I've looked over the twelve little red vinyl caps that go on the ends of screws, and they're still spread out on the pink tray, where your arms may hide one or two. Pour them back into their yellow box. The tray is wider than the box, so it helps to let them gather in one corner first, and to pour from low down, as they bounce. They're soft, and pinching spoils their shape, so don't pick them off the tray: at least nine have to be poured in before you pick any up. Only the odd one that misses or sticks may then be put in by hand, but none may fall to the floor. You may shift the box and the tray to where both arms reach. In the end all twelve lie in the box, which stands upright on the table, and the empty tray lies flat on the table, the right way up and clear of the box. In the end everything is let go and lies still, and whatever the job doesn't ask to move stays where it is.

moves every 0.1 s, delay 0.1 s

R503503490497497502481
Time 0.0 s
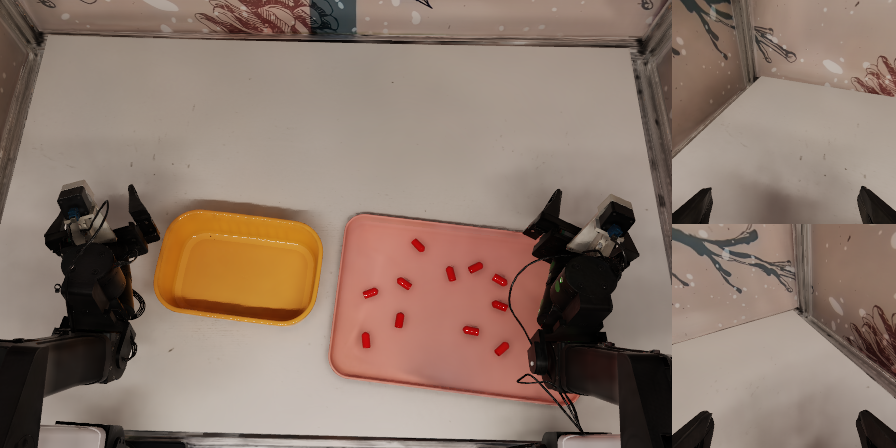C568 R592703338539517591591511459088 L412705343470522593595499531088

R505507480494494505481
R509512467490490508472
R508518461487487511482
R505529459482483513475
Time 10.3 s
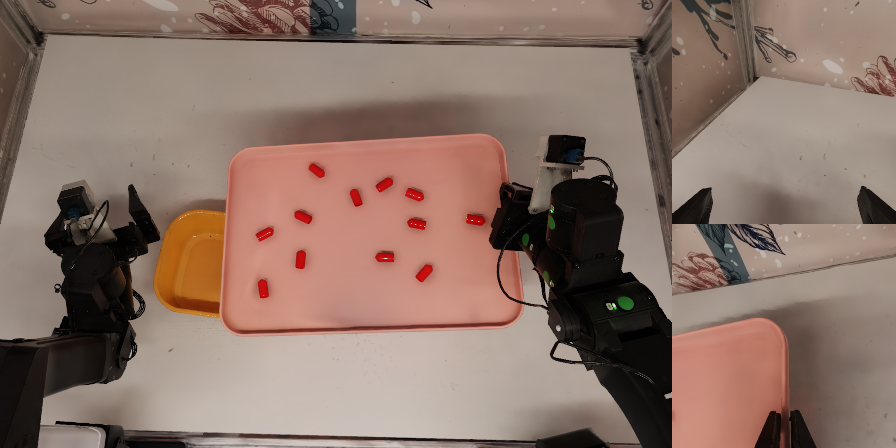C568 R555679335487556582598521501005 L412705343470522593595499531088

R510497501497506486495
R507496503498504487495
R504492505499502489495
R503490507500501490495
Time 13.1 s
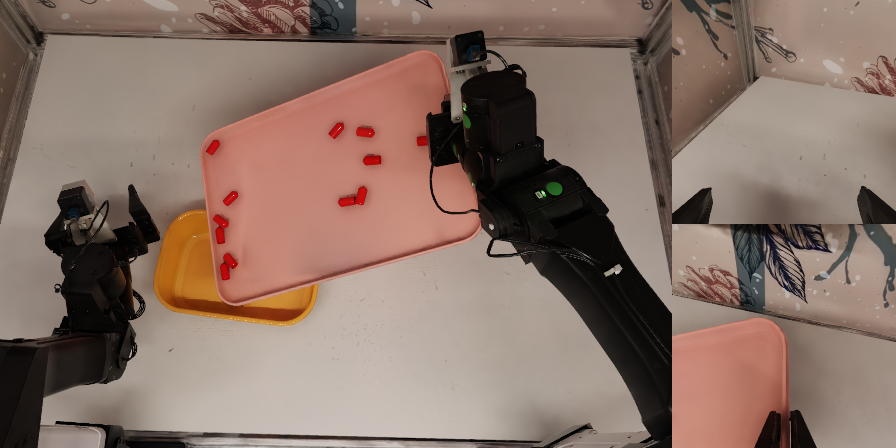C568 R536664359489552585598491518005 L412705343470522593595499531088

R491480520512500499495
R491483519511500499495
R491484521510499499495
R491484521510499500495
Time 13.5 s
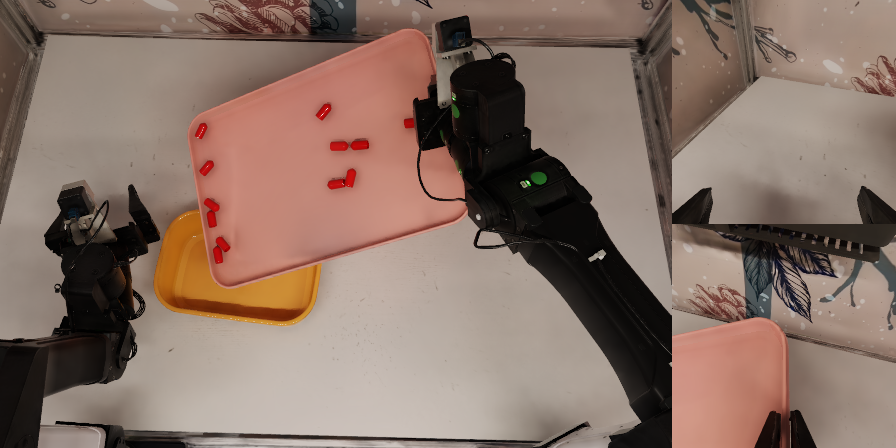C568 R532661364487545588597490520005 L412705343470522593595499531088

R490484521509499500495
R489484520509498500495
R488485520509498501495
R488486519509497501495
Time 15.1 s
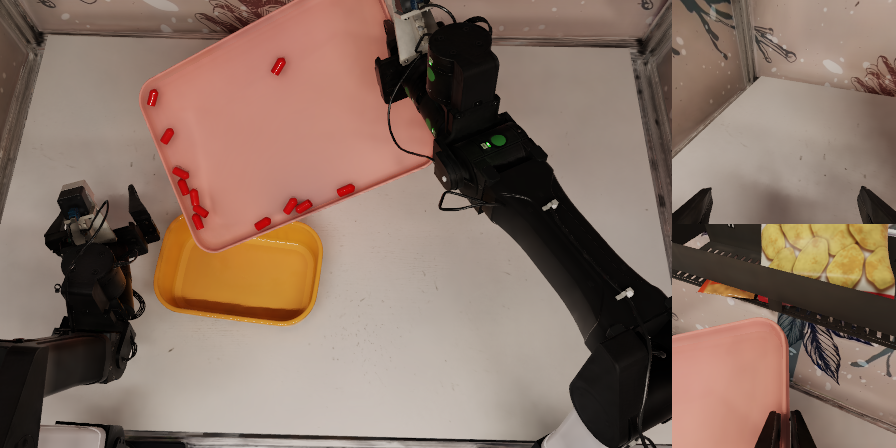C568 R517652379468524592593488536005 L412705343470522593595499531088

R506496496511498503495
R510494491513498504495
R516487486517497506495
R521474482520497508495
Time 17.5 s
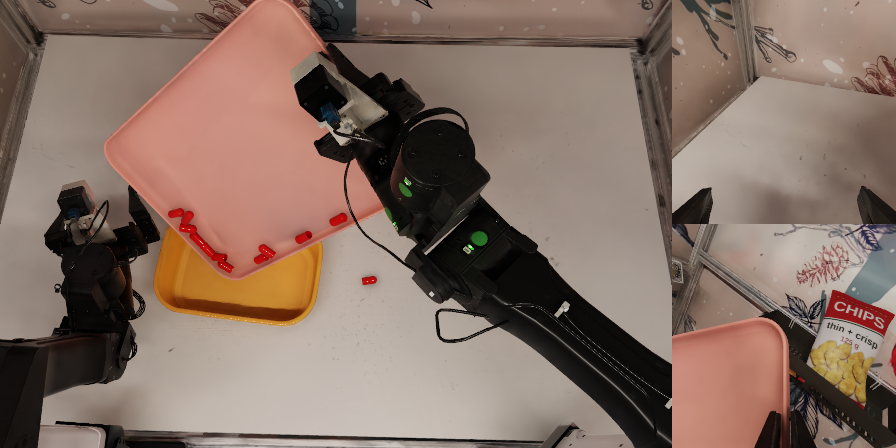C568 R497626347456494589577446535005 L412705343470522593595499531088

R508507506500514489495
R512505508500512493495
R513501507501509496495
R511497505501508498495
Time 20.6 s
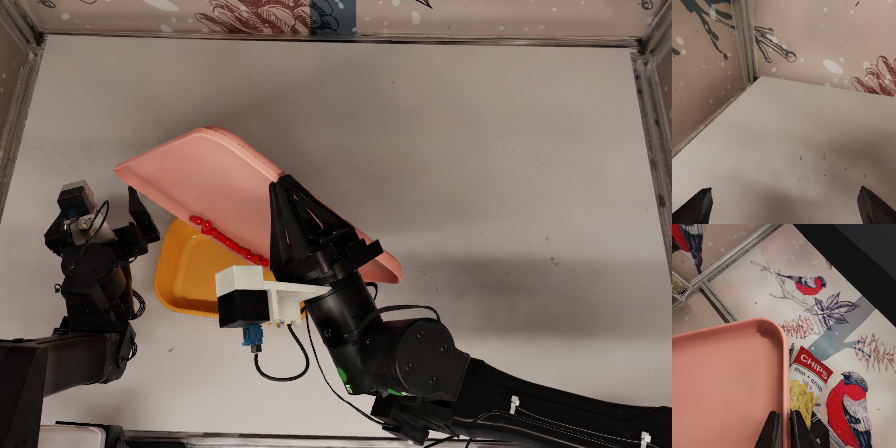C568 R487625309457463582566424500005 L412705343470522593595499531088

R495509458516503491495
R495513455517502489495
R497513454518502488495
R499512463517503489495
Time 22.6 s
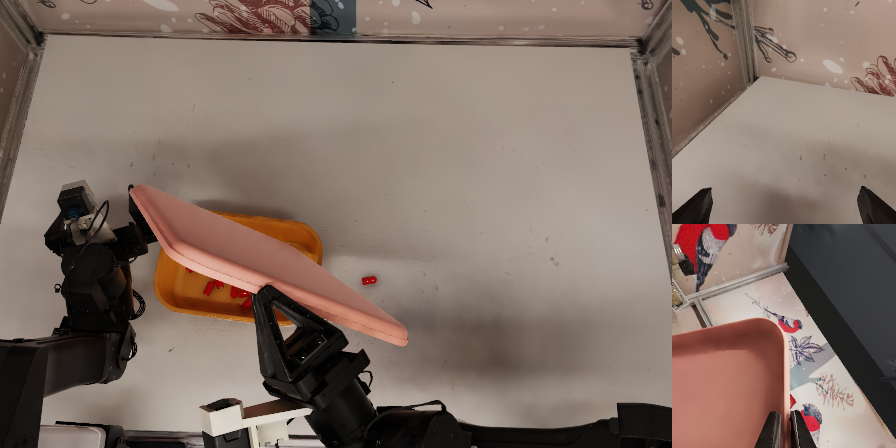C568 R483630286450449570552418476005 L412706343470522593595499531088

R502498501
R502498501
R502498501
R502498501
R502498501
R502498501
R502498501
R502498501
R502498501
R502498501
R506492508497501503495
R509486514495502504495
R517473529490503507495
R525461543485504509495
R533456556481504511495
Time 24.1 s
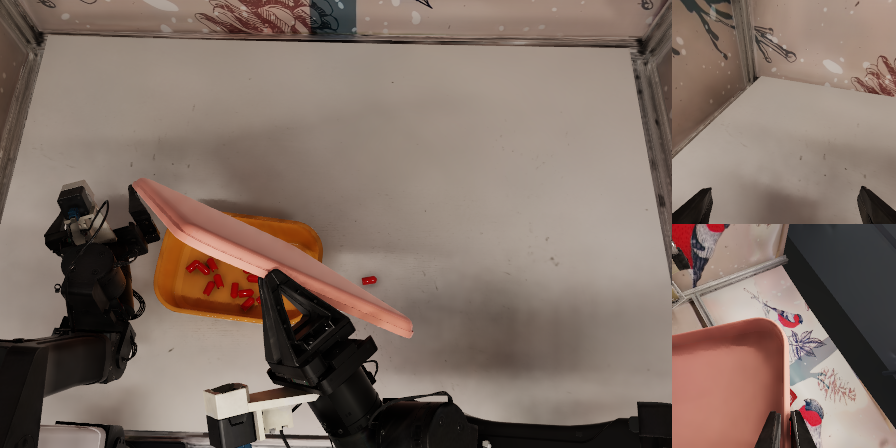C568 R486625291454450573554419479005 L412706343470522593595499531088

R536460561477504512495
R534475564475503511495
R530489566473501509495
R531503566472501508495
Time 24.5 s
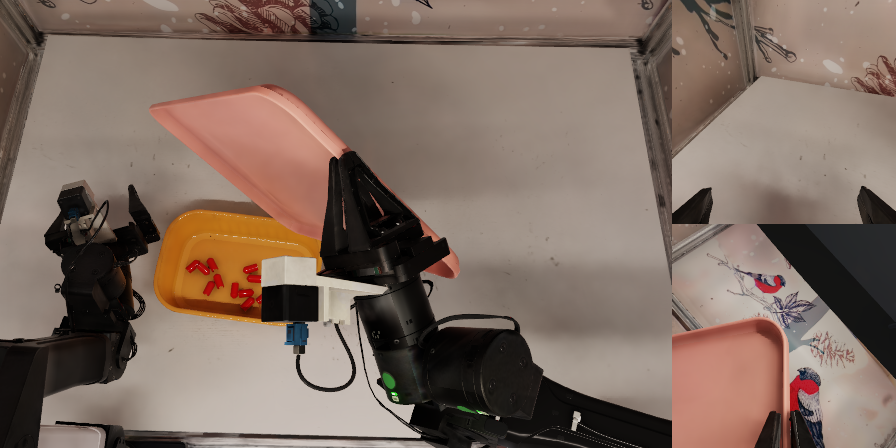C568 R503607310470456585567427486005 L412706343470522593595499531088

R534509565472501510495
R541513561472501512495
R547515559472501515495
R551521556472502517495
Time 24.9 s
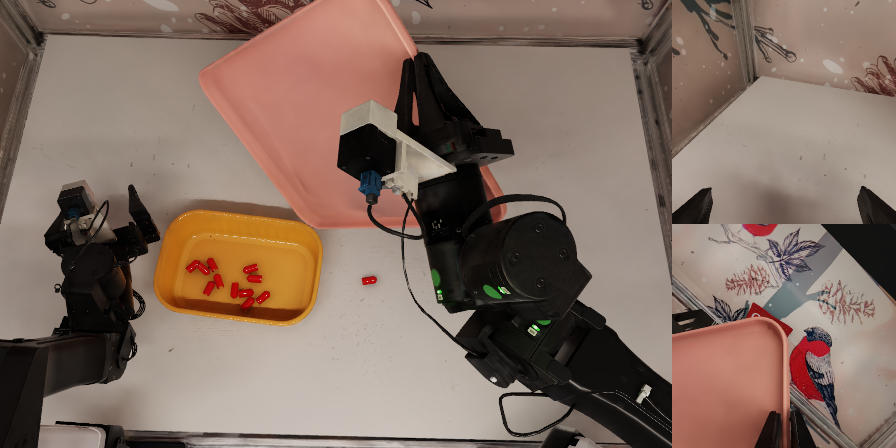C568 R519606331481475595573432497005 L412706343470522593595499531088

R551528554472503518495
R550539551472503519495
R551545549472503520495
R554549543474504521495
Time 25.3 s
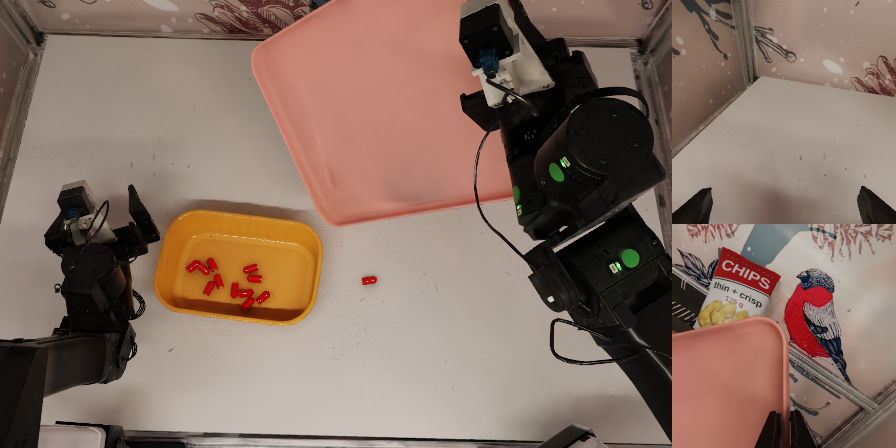C568 R541611348492496600583445504005 L412706343470522593595499531088

R555548538476504523495
R553551533479504524495
R551553530480504525495
R546559527482503526495
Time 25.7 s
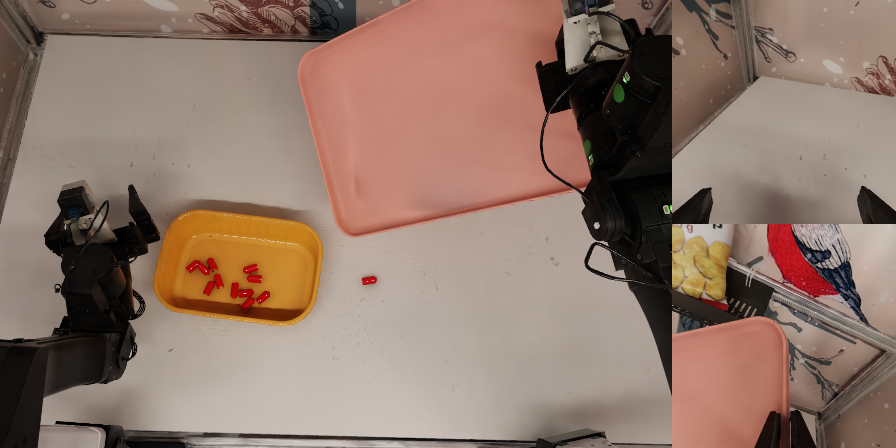C568 R564626360500519598592462507005 L412706343470522593595499531088

R542565525483502526495
R535575524484501526495
R530581525485500526495
R524583525488500526495
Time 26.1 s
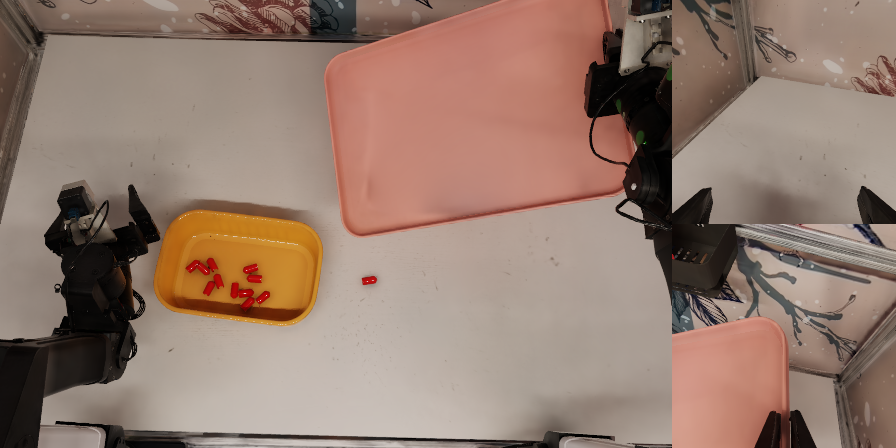C568 R581646366500536593598483507005 L412706343470522593595499531088

R522580525490500525495
R518578524492501525495
R515576524494501524495
R512578523495501524495
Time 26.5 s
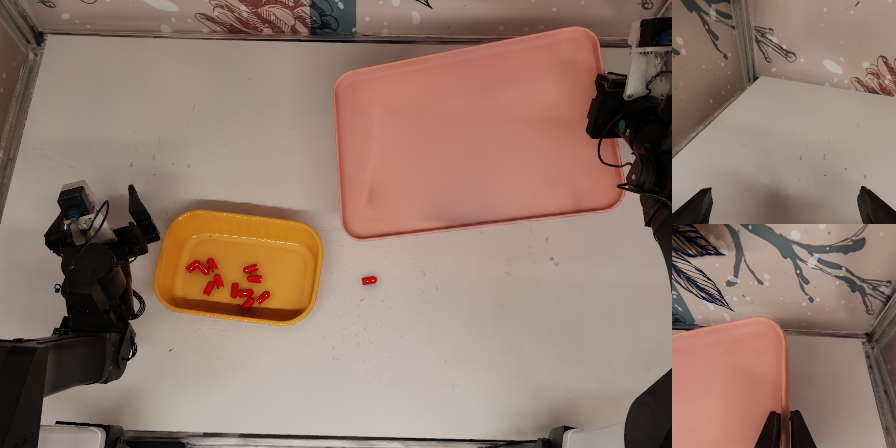C568 R590674371493548587600505505005 L412706343470522593595499531088

R509580521494501523495
R507581519494501523495
R504581517495501522495
R501576514495501520495
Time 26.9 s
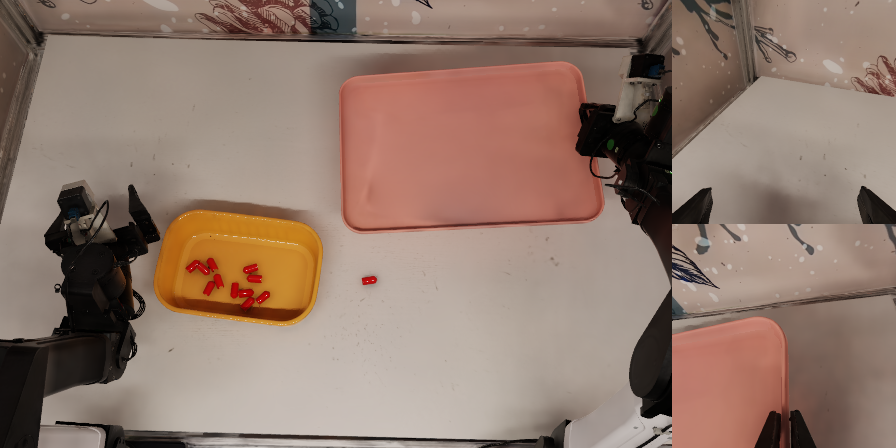C568 R595700377485553583597524502005 L412706343470522593595499531088

R499571511495501518495
R498554508496501514495
R498540505497501510495
R499528503498501505495
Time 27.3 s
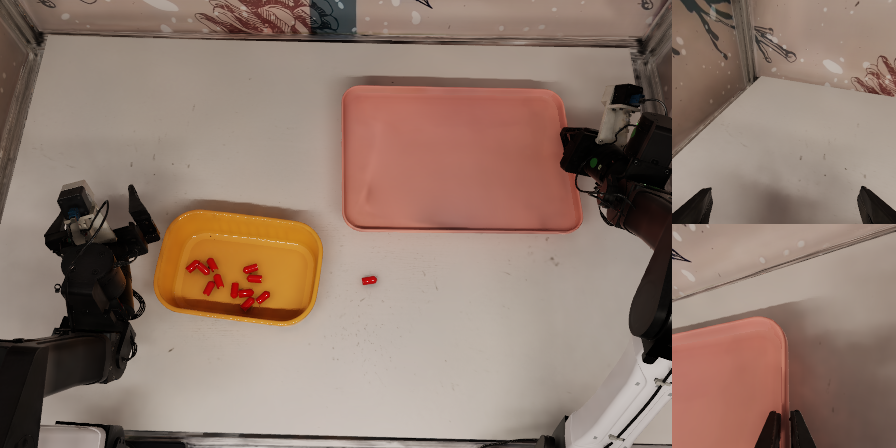C568 R596722380479556580593536499005 L412706343470522593595499531088

R500523502498501503495
R501522501497501501495
R501524500496501499495
R501521499496501498495
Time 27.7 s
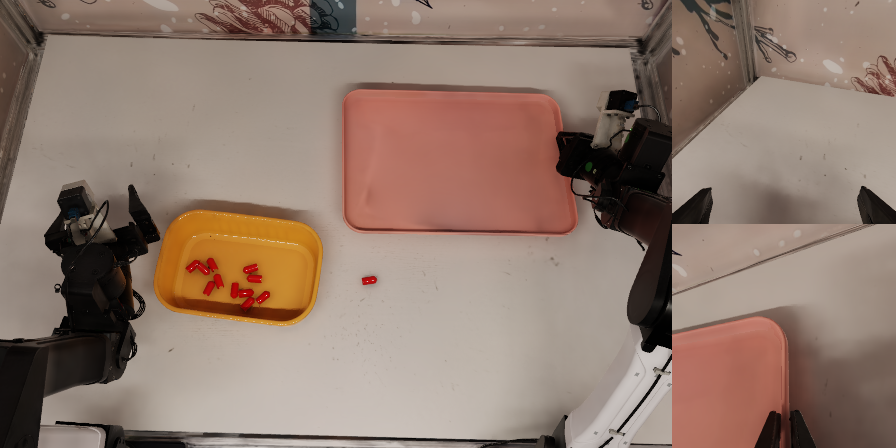C568 R596726381479556580593536499005 L412706343470522593595499531088

R502518500496501498495
R502515500497501499495
R502514500497501500495
R501513500497502501495
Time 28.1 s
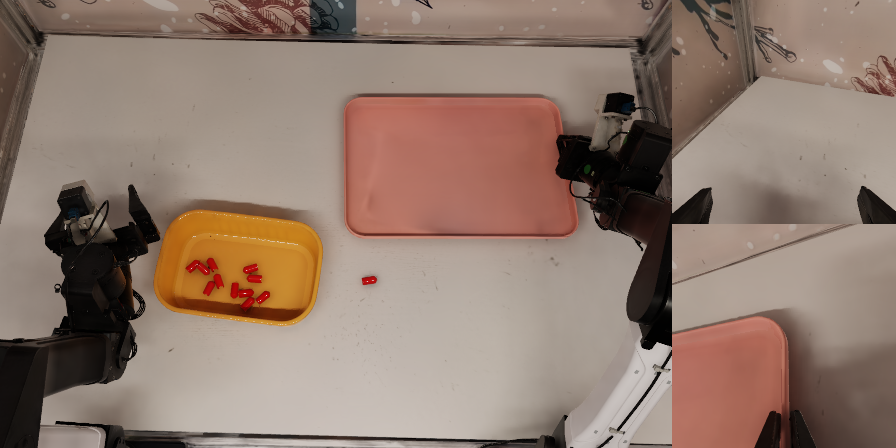C568 R597728381481557580594533499005 L412706343470522593595499531088

R501512500497502502495
R501512500497502502495
R500512500497502502495
R500511499497501502495
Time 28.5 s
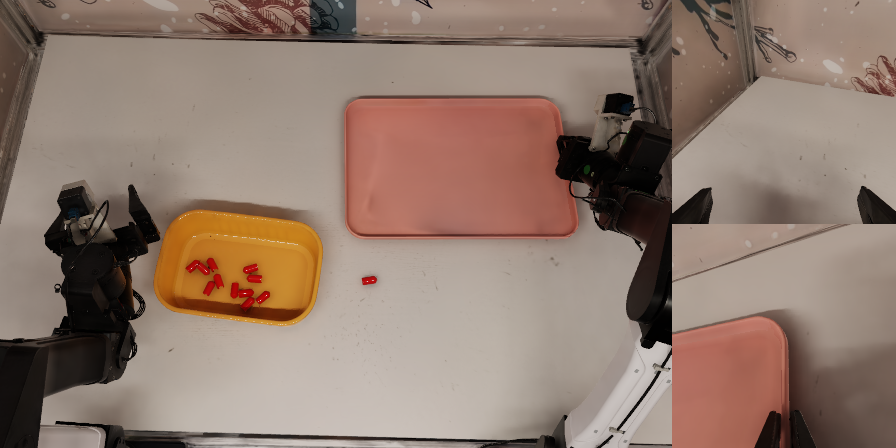C568 R597729381481557580595532499005 L412706343470522593595499531088

R500506500498501502495
R500503500
R499503498
R499503498
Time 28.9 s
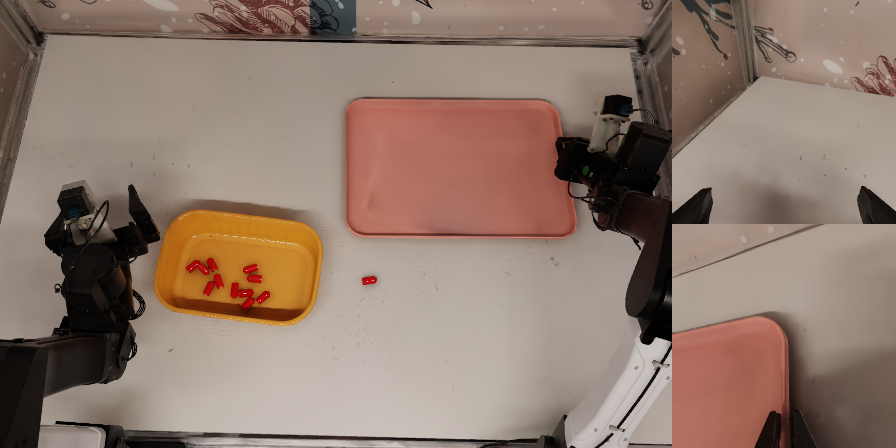C568 R598731381482558579594533498005 L412706343470522593595499531088

R499503498
R499503498
R499503498
R499503498
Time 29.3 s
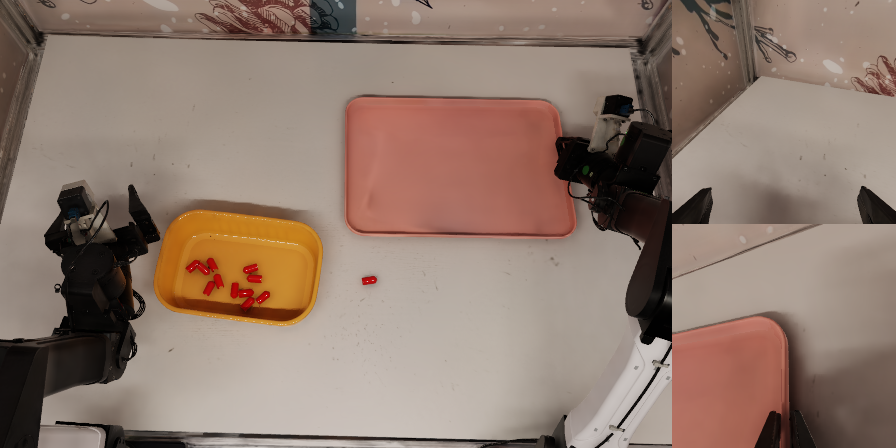C568 R598731381482558579594534497005 L412706343470522593595499531088

R499503498
R499503498
R499502498
R499502498
R499502498
R499502498
R499502498
R499502498
R499502498
R499502498
R499502498499500500519
R499502498499500500519
R500502499499500500515
hold
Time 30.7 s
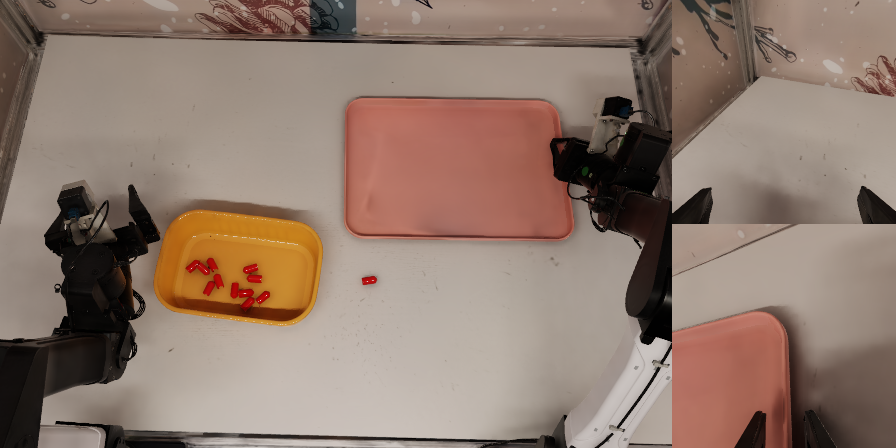C568 R597731380480559578593536496023 L412706343470522593595499531088

R501499501
R501499501
R508483501
R515468501
R522455501
R527442503503499498500
R522449504505499497500
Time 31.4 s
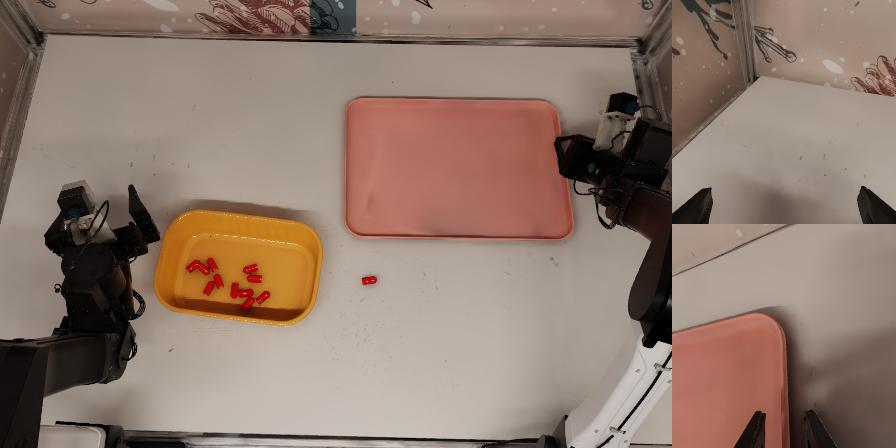C568 R600727380480561576593537495023 L412706343470522593595499531088

R512466502504499497500
R502483498
R500490499
R501488500502499498500
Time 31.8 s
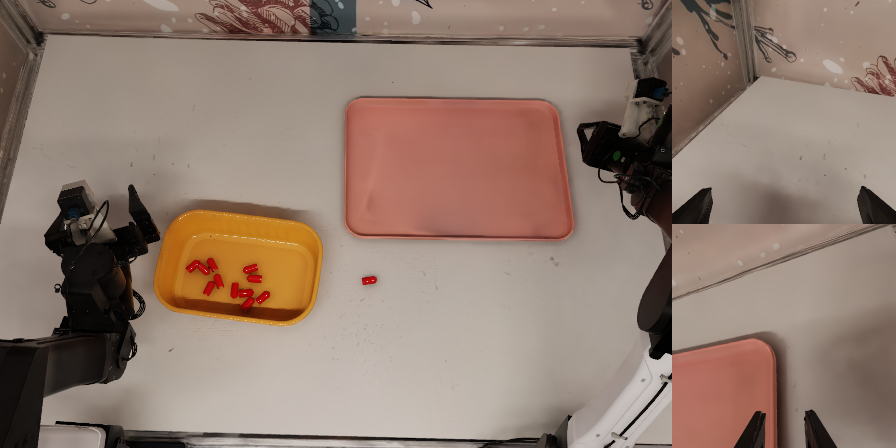C568 R605720380481560578593536495023 L412706343470522593595499531088

R501486502503499498500
R501486502503499498500
R501487503503499499500
R501489503503499499500
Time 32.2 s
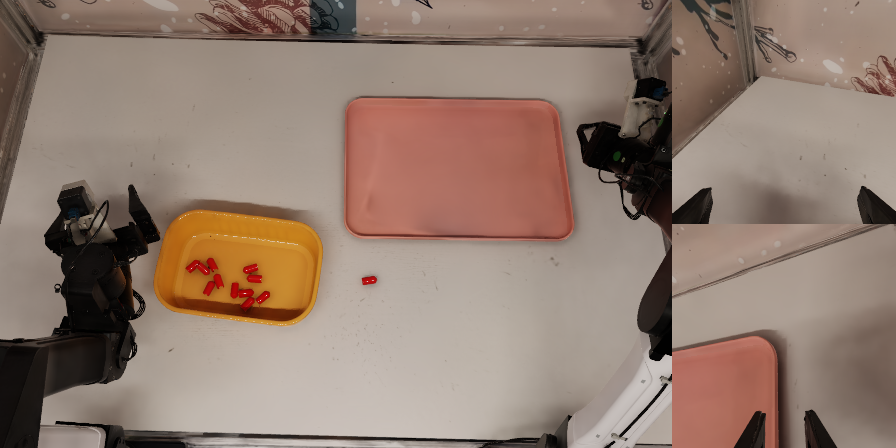C568 R604719380481560577594535496023 L412706343470522593595499531088

R502494502
R502497502
R501498501
R501499501
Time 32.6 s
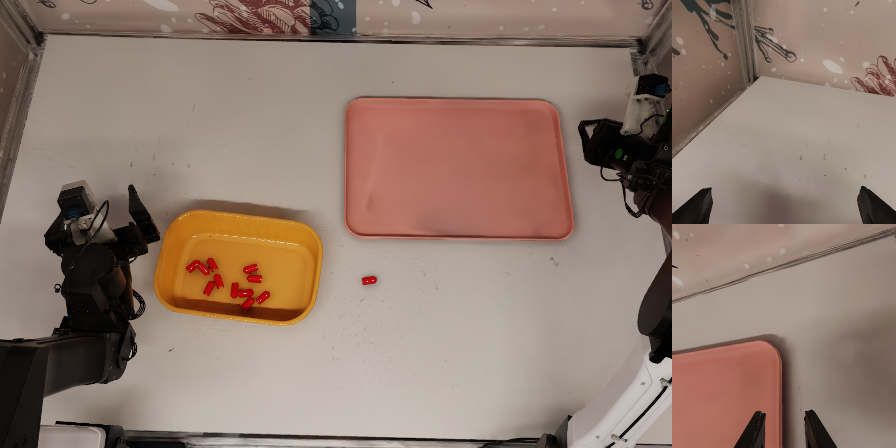C568 R604717380480559578594535497023 L412706343470522593595499531088

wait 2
R499497500498504500500
R498494499495507500500
R494490494491512501500
R489488491488515501500
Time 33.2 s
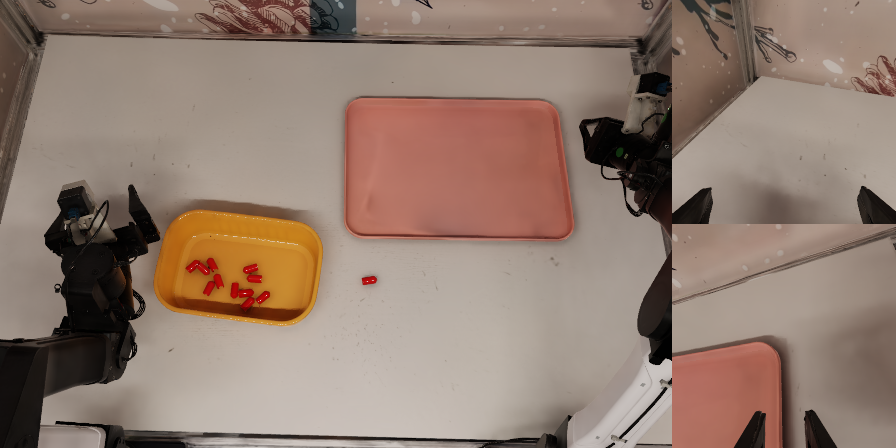C568 R604716380482560578594534495023 L412706343470522593595499531088

R478489481485518502500
R472492473482521502500
R462497462480524503500
R456505452478526503500
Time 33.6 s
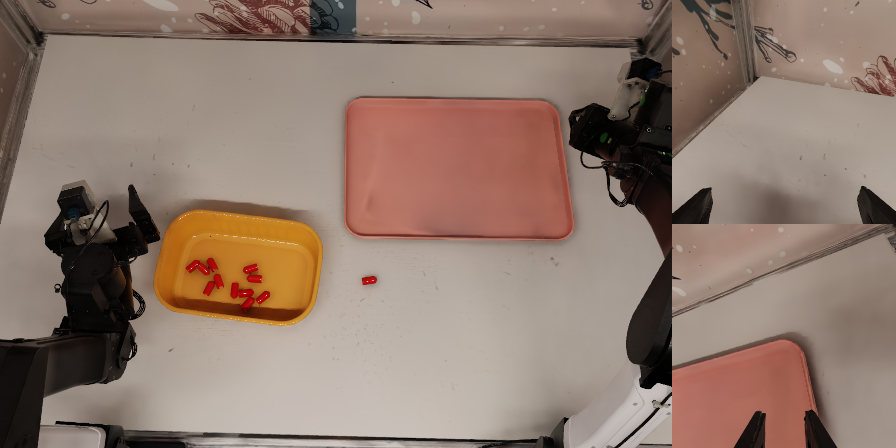C568 R595707378491566574592534481023 L412706343470522593595499531088

R453514444476527503500
R454518442476527502500
R457519441476527501500
R459520440477527500500
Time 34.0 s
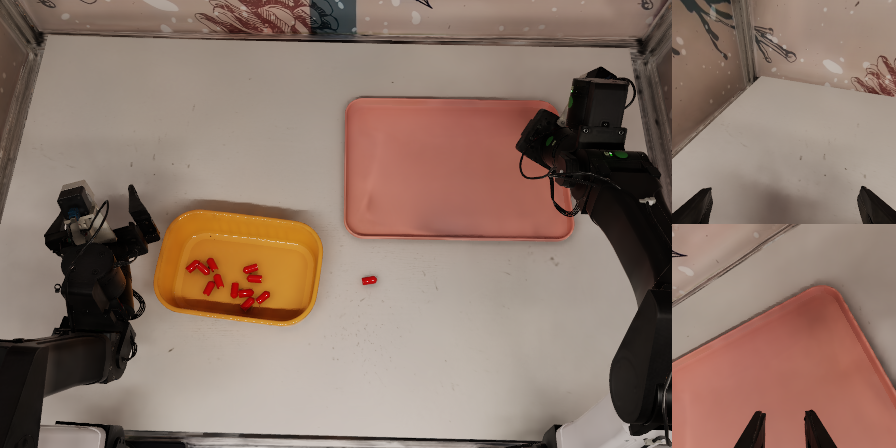C568 R574703366499577564586533461023 L412706343470522593595499531088

R460520439478527499505
R460518440479527498505
R460515442481527497500
R460511445482528497500
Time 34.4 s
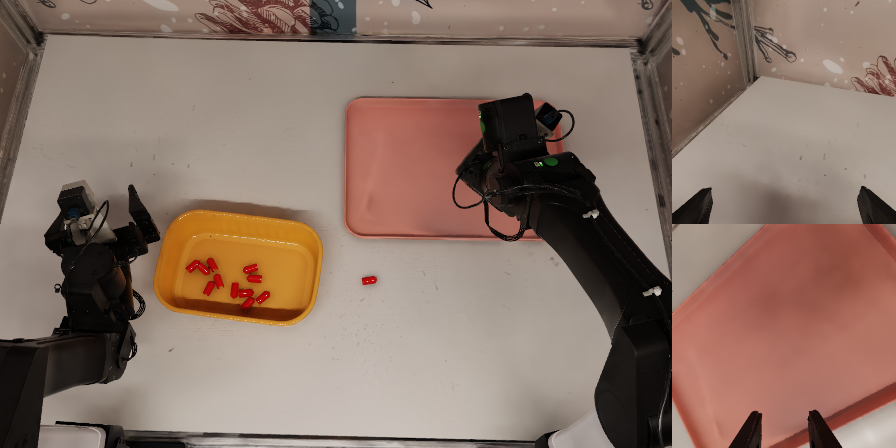C568 R554705351505588548577527443027 L412706343470522593595499531088

R462516446482528496500
R463524446480528495500
R465533444477529493500
R465536444477529492500
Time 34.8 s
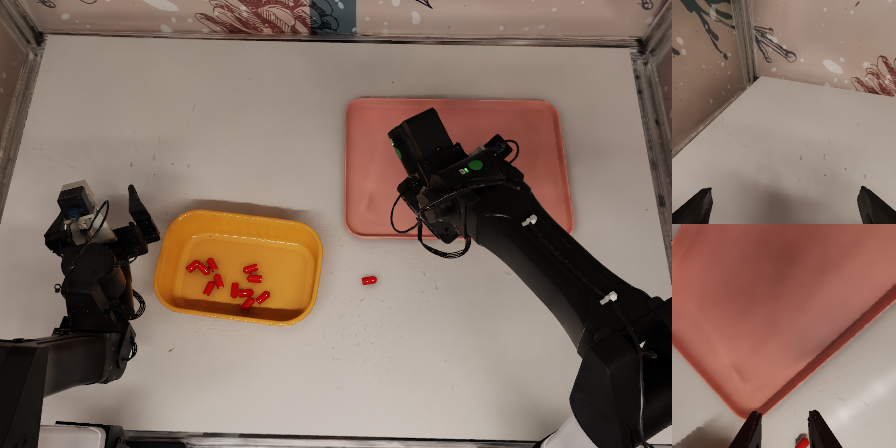C568 R534705338508594534565521427027 L412706343470522593595499531088

R471537448479527492500
R476539451481524492500
R487540460485519492500
R493540469490513492500
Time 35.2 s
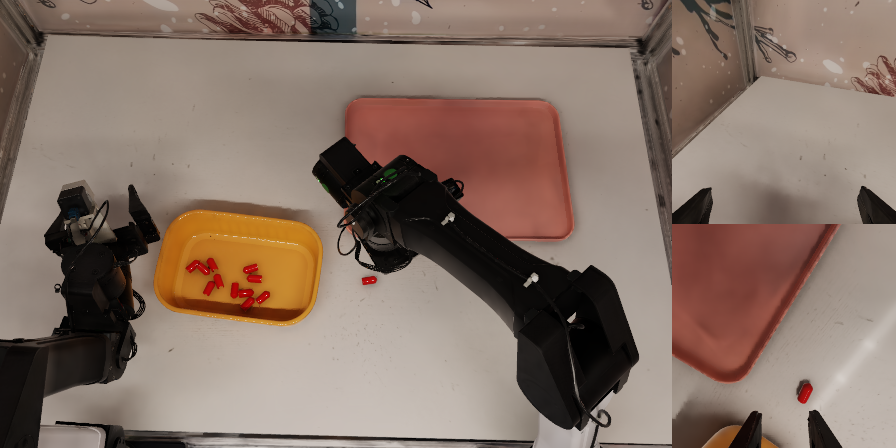C568 R518713326512598516549508413027 L412706343470522593595499531088

R501538478493509492500
R506538483495506492500
R510533487495505492500
R511527489495503491500
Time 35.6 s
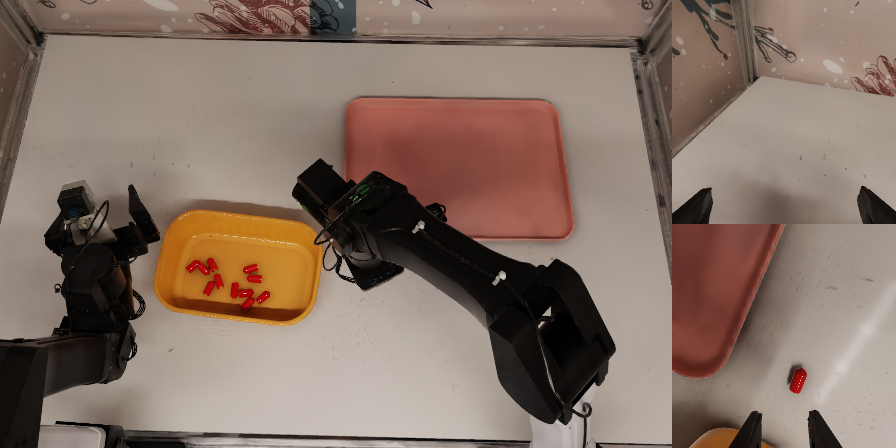C568 R514720322512599512543505410027 L412706343470522593595499531088

R511521490496502492500
R512518489495502491500
R513518489495502491500
R514518488495501491500
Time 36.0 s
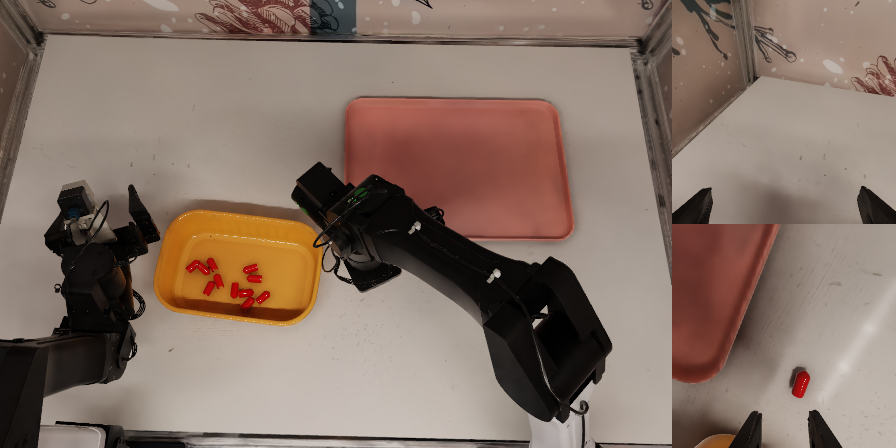C568 R513722322512599512541506409027 L412706343470522593595499531088

R514516489495501491500
R512509492497501493500
R508503497499500495500
R505499499
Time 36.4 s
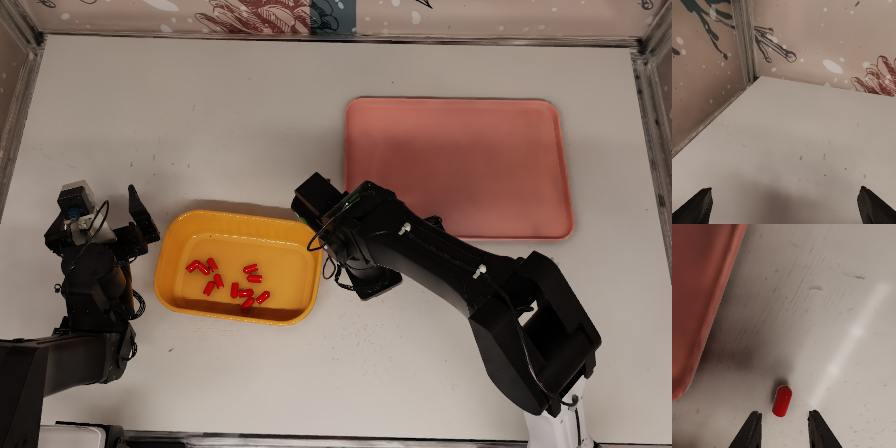C568 R516726319518598507541499409027 L412706343470522593595499531088

R503499500
hold
hold
hold
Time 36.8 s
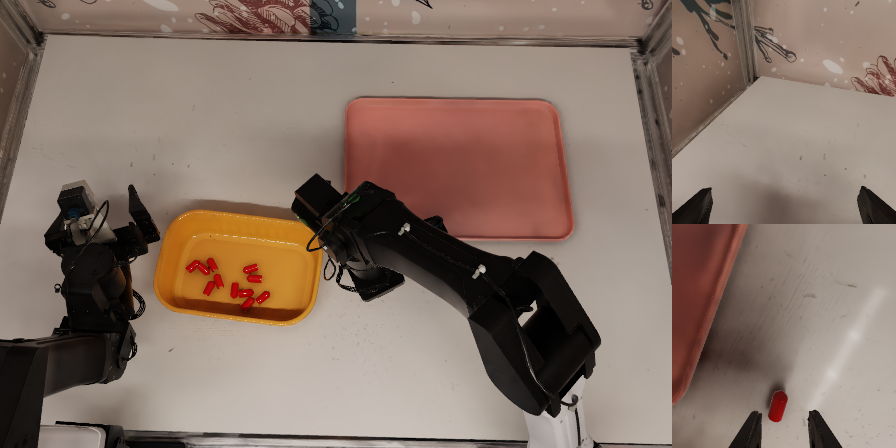C568 R517726319520598507541498409027 L412706343470522593595499531088

hold
R496501500
R492502500500499501500
R489503499500498502500
R486503500500498502500
R488501503501499503500
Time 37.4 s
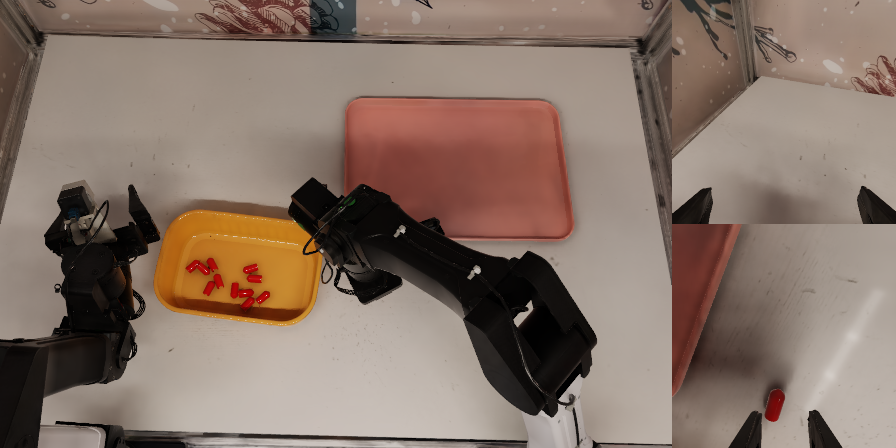C568 R516727318521598507542497409027 L412706343470522593595499531088

R489499504501499503500
R491497505501500503500
R491497505501500503500
R492497505501500503500
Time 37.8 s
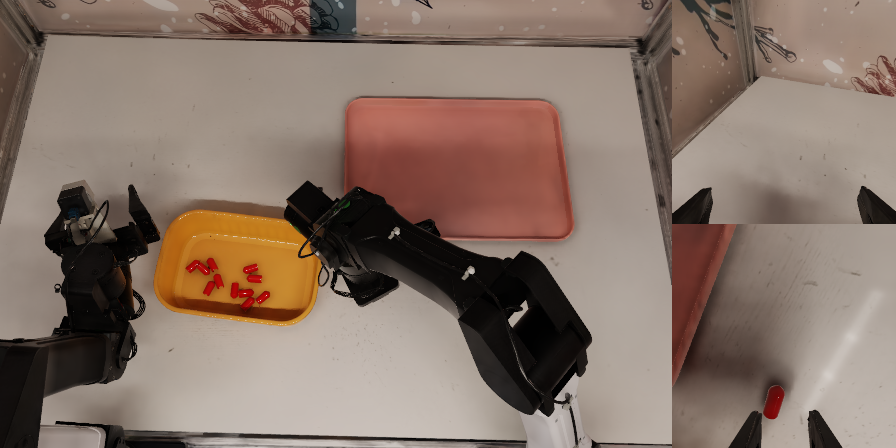C568 R515728318521598507543497410027 L412706343470522593595499531088

R493498504501500503500
R494498503
R495499502
R496499502
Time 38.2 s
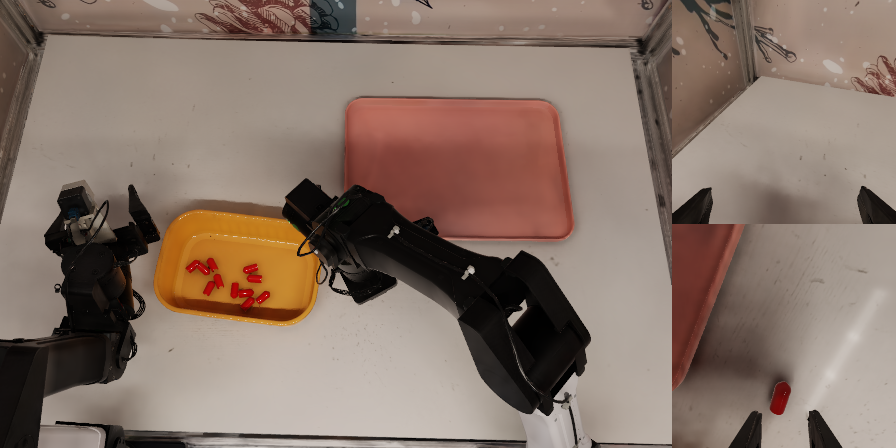C568 R514727319520598508543498410027 L412706343470522593595499531088

R497500501
R498501500
hold
hold
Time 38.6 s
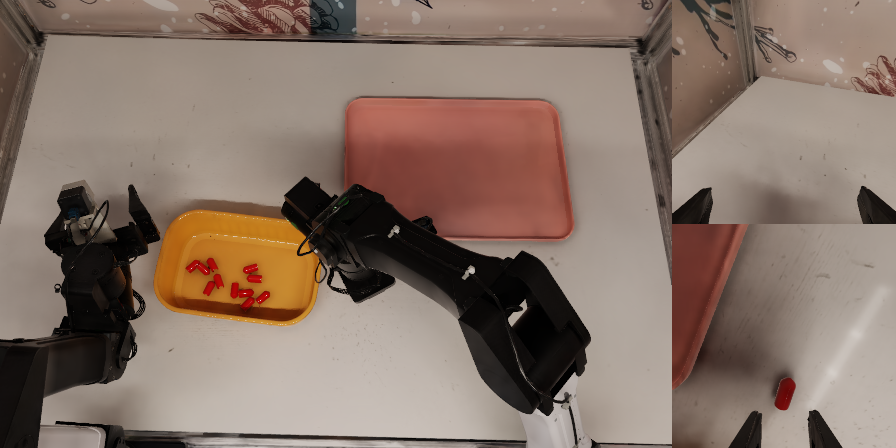C568 R513727319518598508543499410027 L412706343470522593595499531088

R500503500
R501506500
R501508499
R502510499
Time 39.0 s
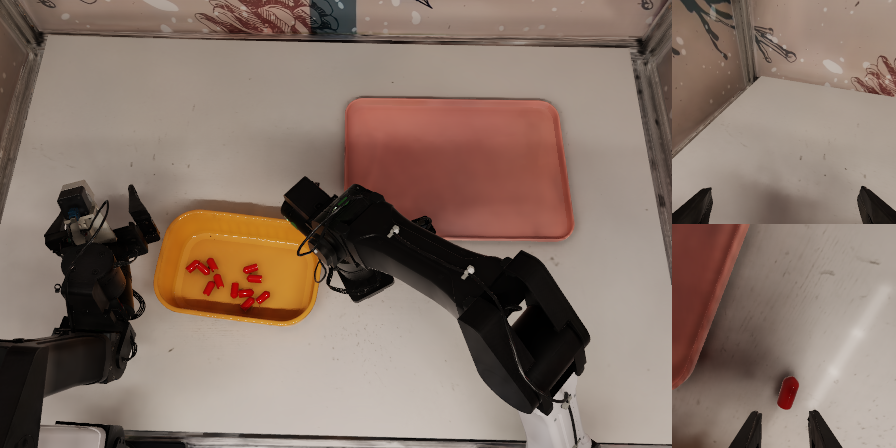C568 R512727319518598508543500410027 L412706343470522593595499531088

R503512498
R504514497
R505512496
R505511496
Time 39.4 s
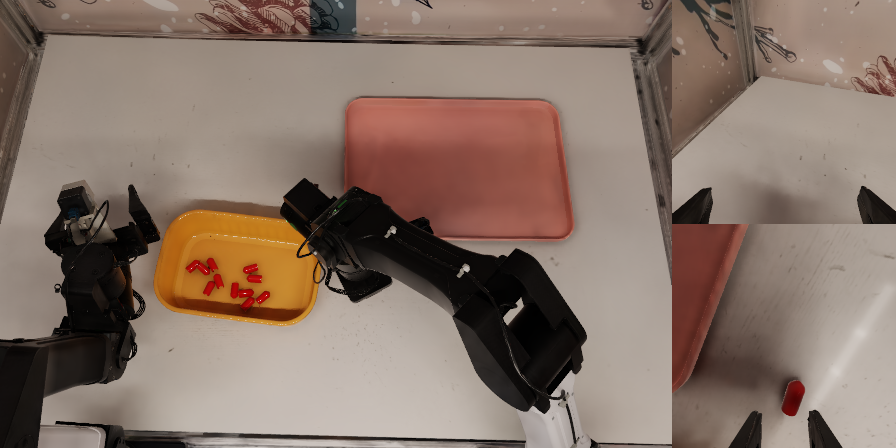C568 R512730320517598509543501410027 L412706343470522593595499531088

R504511497
R504512497
R504514497
R505511496
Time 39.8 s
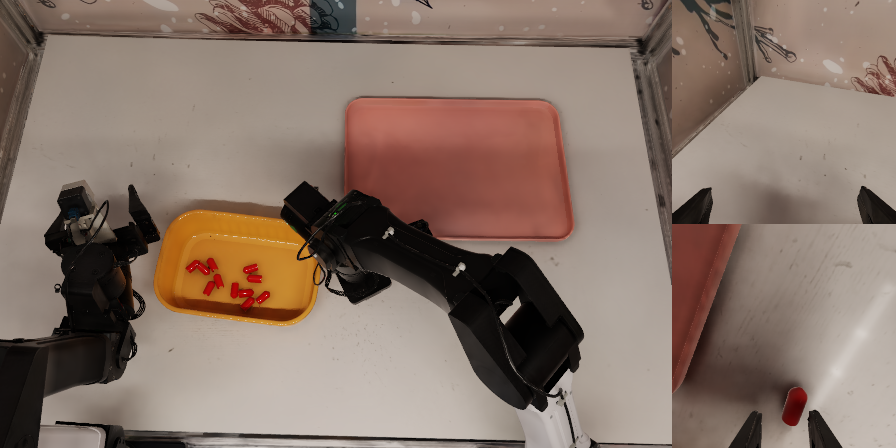C568 R512732320517598509543501410027 L412706343470522593595499531088

R505511496
R505511496
R505510496
R505508496
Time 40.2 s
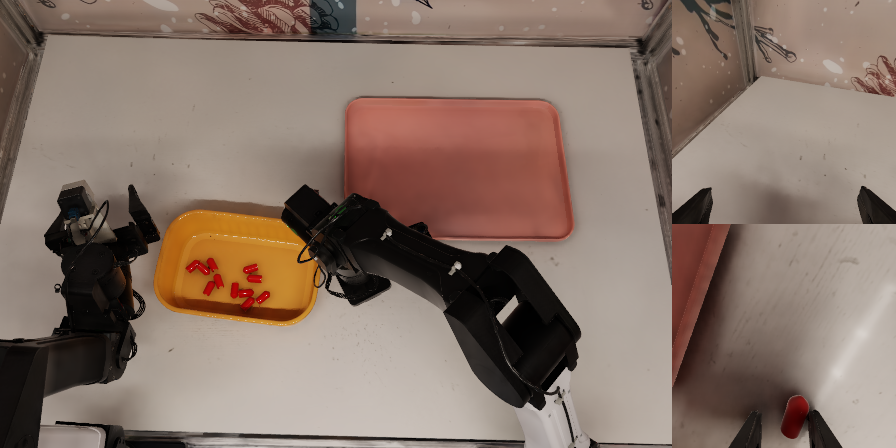C568 R512734320517598509543501410027 L412706343470522593595499531088

R500500500500500500500
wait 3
R500500500
R500499500
R500499500500500500495
R500499500500500500495
R500499500500500500494
R500499500500500500494
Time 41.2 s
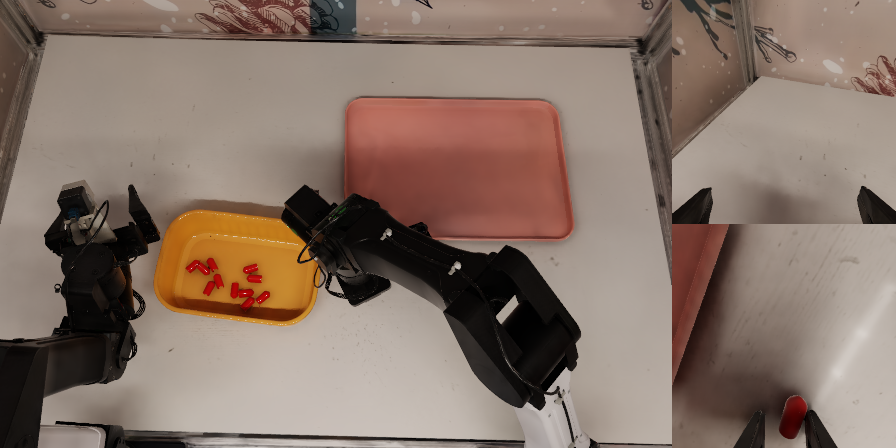C568 R512734320517598509543501410023 L412706343470522593595499531088

R500499500500500500494
R500499500500500500494
R501499500500500500494
R501499500500500500494
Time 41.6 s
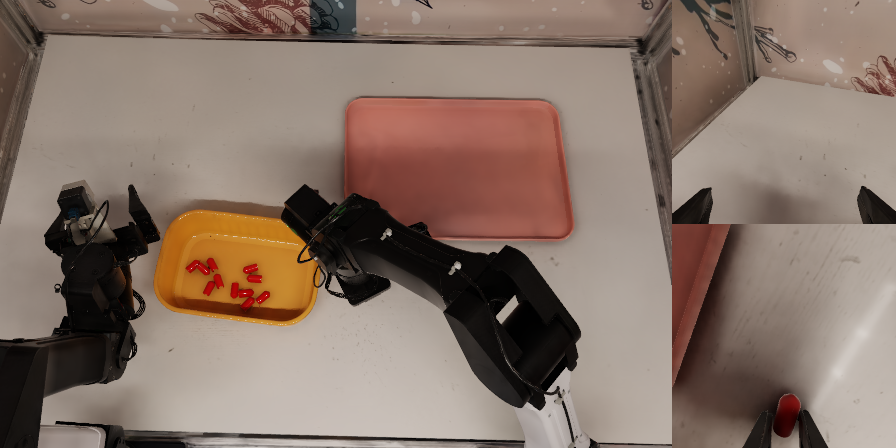C568 R512734320517598509543501410014 L412706343470522593595499531088

R501499500500500500495
R501499500500500500495
R501499500500500500495
R501499500500500500495
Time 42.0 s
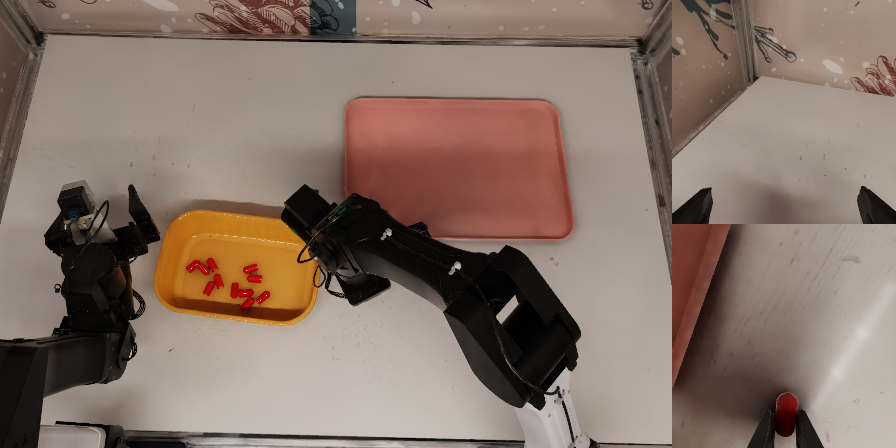C568 R512734320517598509543501410012 L412706343470522593595499531088

R501491500500500500507
R501482500
R500474500
R500468500
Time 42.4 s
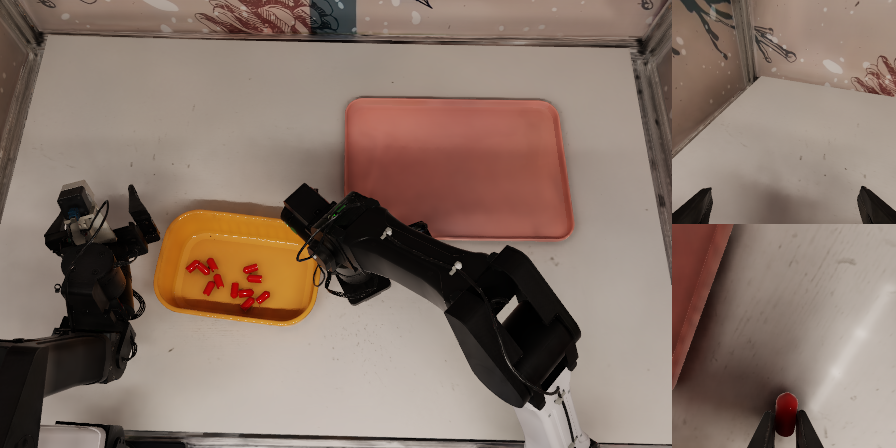C568 R512732320517598509543500410011 L412706343470522593595499531088

R502473499
R503480498
R503487497
R502490498
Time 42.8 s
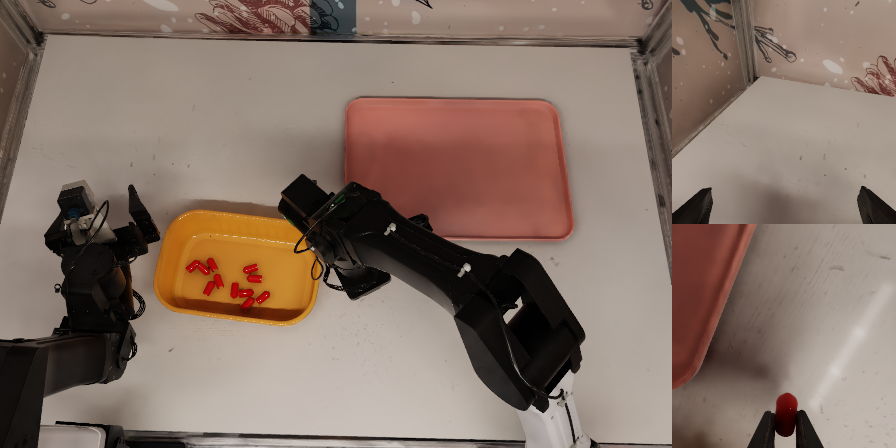C568 R511727320517598508543500410011 L412706343470522593595499531088

R501490499
R500491500
R500491500
R500494500
